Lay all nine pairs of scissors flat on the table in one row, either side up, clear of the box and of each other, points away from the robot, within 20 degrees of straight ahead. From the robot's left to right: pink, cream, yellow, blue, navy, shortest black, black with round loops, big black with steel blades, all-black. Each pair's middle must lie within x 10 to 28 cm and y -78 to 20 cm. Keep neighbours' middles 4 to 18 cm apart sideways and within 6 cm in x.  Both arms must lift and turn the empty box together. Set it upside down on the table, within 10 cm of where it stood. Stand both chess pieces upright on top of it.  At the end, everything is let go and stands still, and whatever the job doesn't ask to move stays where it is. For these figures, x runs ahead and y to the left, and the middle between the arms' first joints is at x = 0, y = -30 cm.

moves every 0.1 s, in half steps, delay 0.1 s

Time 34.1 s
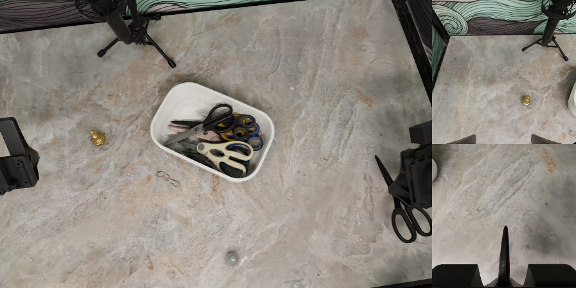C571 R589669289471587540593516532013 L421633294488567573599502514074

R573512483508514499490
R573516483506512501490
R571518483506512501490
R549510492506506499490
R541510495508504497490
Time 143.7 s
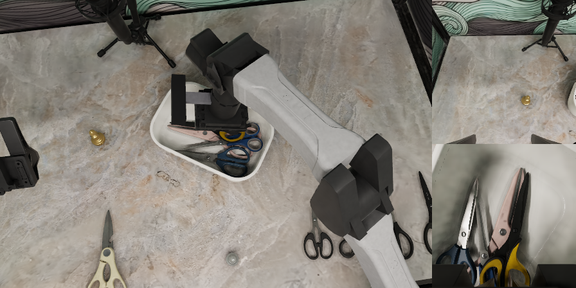C571 R510678324483598495496504600024 L421633294488567573599502514074

R498506500
R500504502
hold
hold
hold
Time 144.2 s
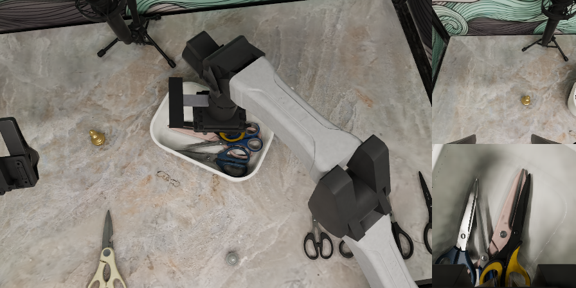C571 R510679324484599496495503600024 L421633294488567573599502514074

R500502498500500500476
R500502498500500500476
R502502498498500500488
R503502496498500500488
R503502496498500500488
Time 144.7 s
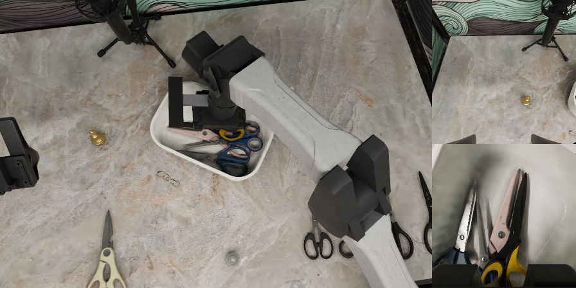C571 R510679325484599497495503600013 L421633294488567573599502514074

R503502496
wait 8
R502482500502500502490
R502466500
R502436502509500507490
R497404508517500512490
R490364511529500522490
R487328510538502529490
R487352510533502525490
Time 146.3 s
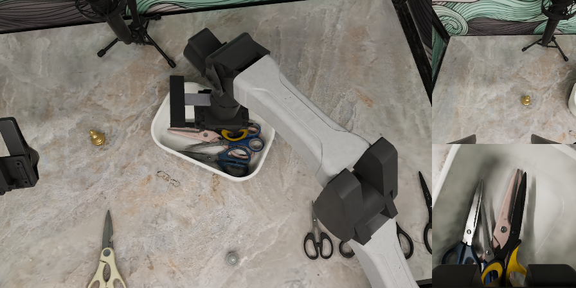C571 R511673323482598499495501600012 L421633294488567573599502514074

R477388489526514520490
R467432461517524512490
R458456436509534507490
R456458424507540507490
R457452428511544510490
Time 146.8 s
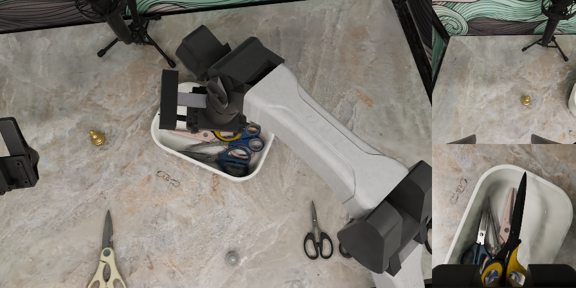C571 R506661317478597510504491600012 L421633294488567573599502514074

R461450432511548510490
R462450434511550510490
R460454434511550511490
R460456434511550511490
R458456434511550511490
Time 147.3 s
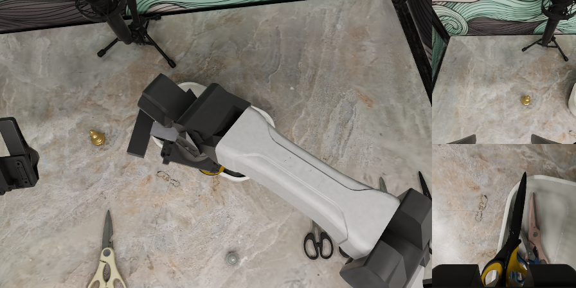C571 R498661300484597515527490596012 L421633294488567573599502514074

R458456434511550511490
R459458430509550511490
R461466430509550511490
R456470434508550513490
R456480436508548513490
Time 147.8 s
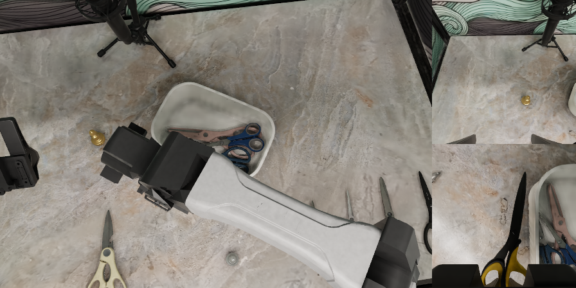C571 R491662284490597521550487585012 L421633294488567573599502514074

R458492436507548511490
R456504438505546509490
R458516438503546506490
R454524439503546506490
R450522439505546509490
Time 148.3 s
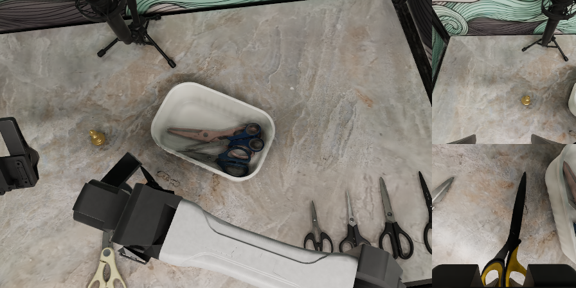C571 R485665270495597525570485570012 L421633294488567573599502514074

R448516439505546511490
R446514438504544513490
R443514440504544513490
R443514442504544513490
R453504459504534513490
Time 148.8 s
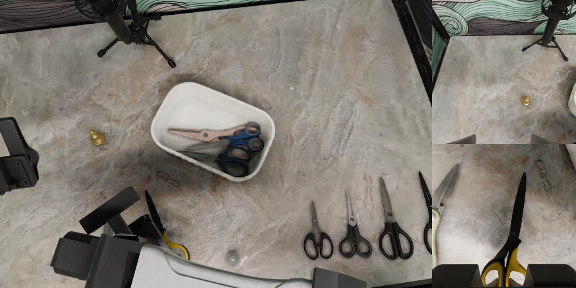C571 R479673255503597526584484552012 L421633294488567573599502514074

R458504468504530513490
R461502473504526513490
R461504475505524511490
R465504475503520510490
R468504484503514510490
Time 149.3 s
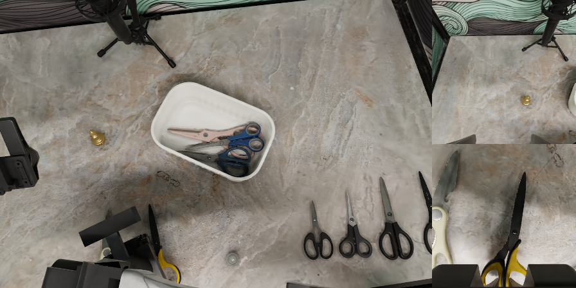C571 R475678248506596526591484538012 L421633294488567573599502514074

R471502492503510510490
R474502497503508510490
R476506497503506508490
R478508497503504508490
R482514496501502506490
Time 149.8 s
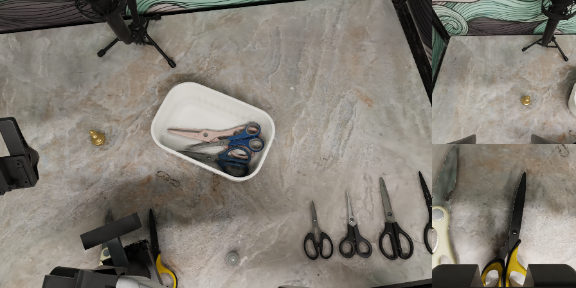C571 R474680246506596526593485533012 L421633294488567573599502514074

R486514496
R488506496
R488502496
R486498496
R486498496
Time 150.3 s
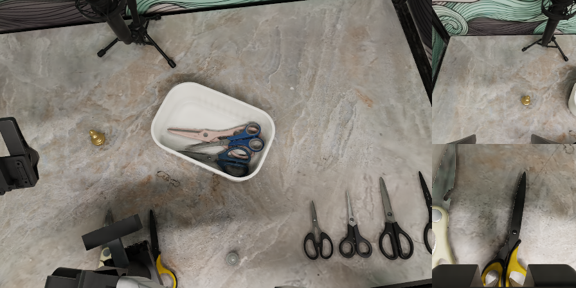C571 R474683246506596527593485533012 L421633294488567573599502514074

R486498496
R486498498
R490496499
R490496501
R492494501
R492494501
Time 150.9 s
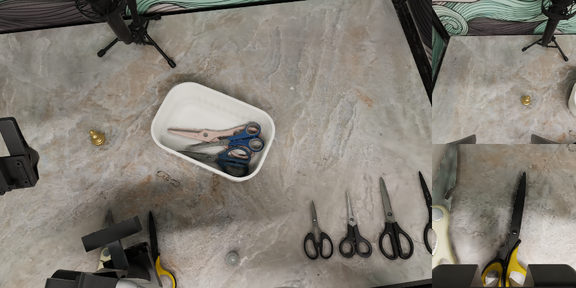C571 R473683245506596527594486532012 L421633294488567573599502514074

R494494501
R496494501
R498496502
hold
hold
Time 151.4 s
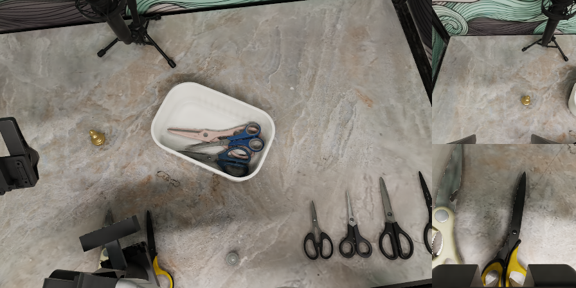C571 R472683246504596527594487532012 L421633294488567573599502514074

R500504498500506500490
R501510496500512500490
R501510496500510500514
R501510496500508498510
R502510498500504498510
R504508499
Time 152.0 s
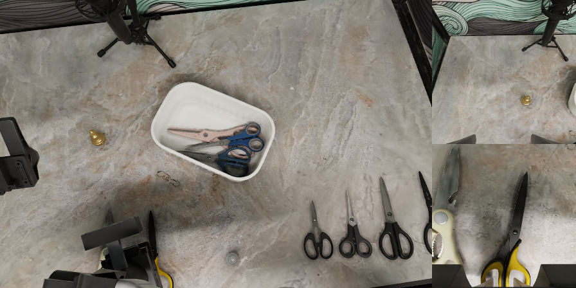C571 R471683245504596527595488528023 L421633294488567573599502514074

R502494498
R500482498
R496460499
R496444499
R497428510501494506500
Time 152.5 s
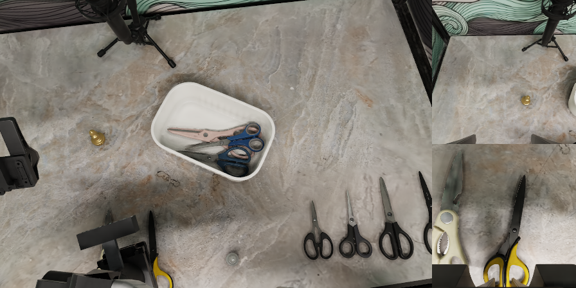C571 R471678245505596527595487527022 L421633294488567573599502514074

R500420518500490514500
R521432541499476510500
R535428559499464508500
R548432579497456504500
R556446582496452497500
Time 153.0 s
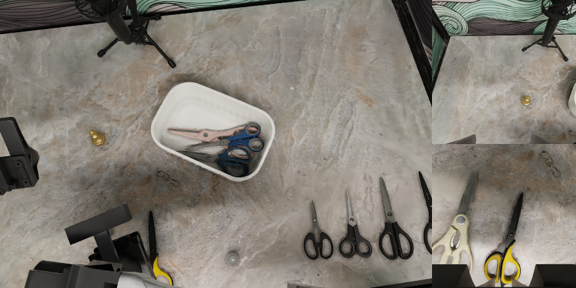C571 R471669251497596528592492537022 L421633294488567573599502514074

R559458574493446493500
R558464568493442493500
R556462566493442495500
R556458566492442497500
R556458568492442497500
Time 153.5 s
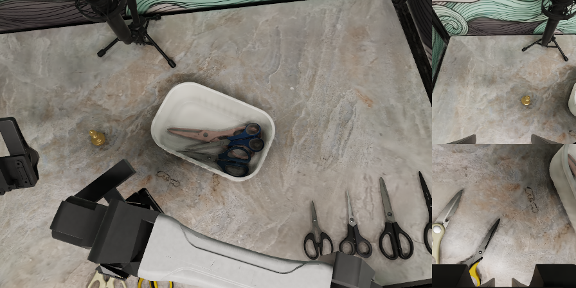C571 R479664268494596526578488561022 L421633294488567573599502514074

R555462570492440499500
R553468570492440499500
R554472568492438501500
R552476567494438501500
R552480567494438503500
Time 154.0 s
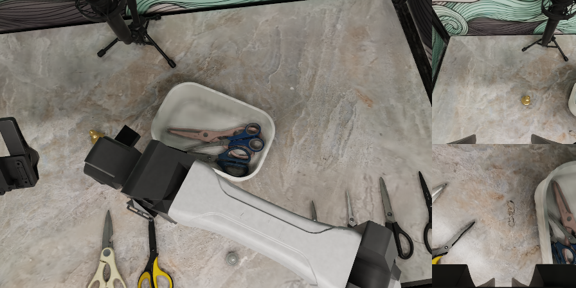C571 R488661284490598519555489583022 L421633294488567573599502514074

R552482567494438503500
R552486567493440505500
R550486567493438505500
R546488565493440505500
R531488540493454505500
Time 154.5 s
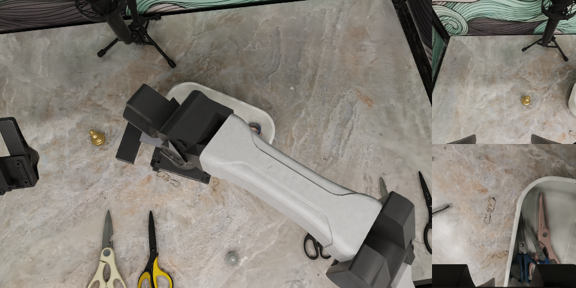C571 R497662299486598512526492596022 L421633294488567573599502514074

R525488538493456505500
R520492535493458507500
R521500539493462505500
R520508531494472503500
R517510524494474501500
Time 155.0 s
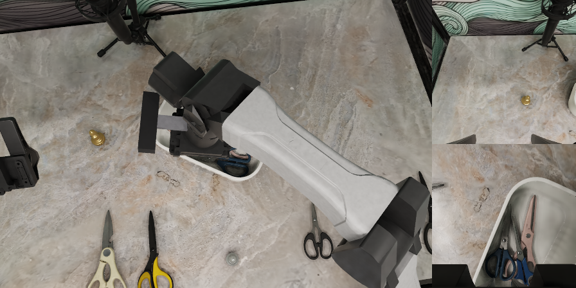C571 R502660308482598507504493600022 L421633294488567573599502514074

R514506518494476503500
R512504518494478503500
R514504518494482503500
R512506518494484501500
R512506516494486501500
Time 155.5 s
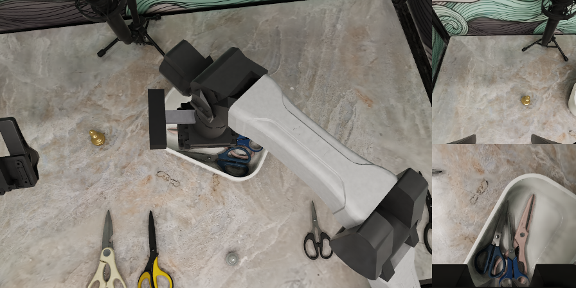C571 R504661312482598504492494600022 L421633294488567573599502514074

R512506516494486503500
R513504512494488503500
R511502508494490503500
R506502503494492503500
R504504499494496503500
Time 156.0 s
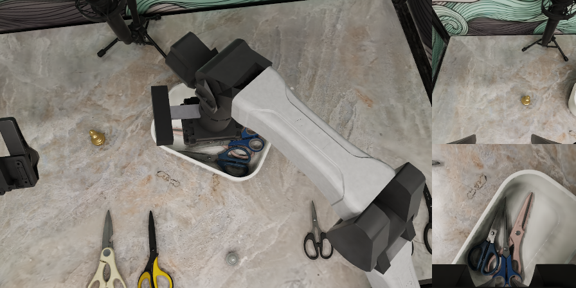C571 R506661315481598503486495599022 L421633294488567573599502514074

R504504499494496503500
R506504499494498501500
R506504499
R502504500
hold
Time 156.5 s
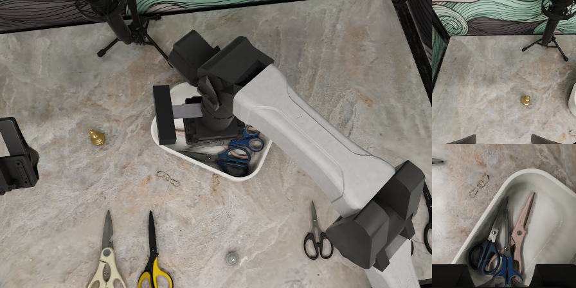C571 R506661315481598500485497599022 L421633294488567573599502514074

hold
hold
hold
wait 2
R498526502499498494500
R495552505498498488500
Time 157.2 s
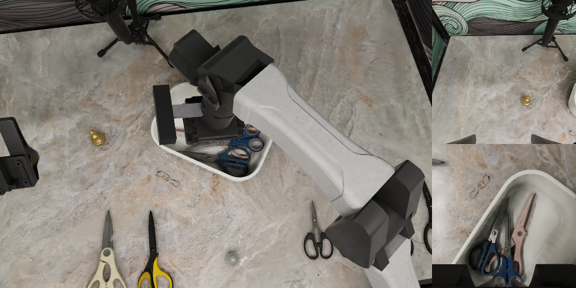C571 R506662315480598500484497599022 L421633294488567573599502514074

R495572505496496483500
R493572507498496482500
R493552509502496486500
R491536509505496491500
R491526505509496495500
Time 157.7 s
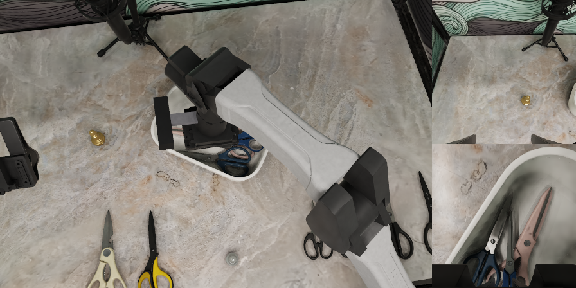C571 R506675315489599493484505599022 L421633294488567573599502514074

R491522505508496499500
R501524494505496495500
R503518492503496494500
R501514494504498497500
R499514496504498497500
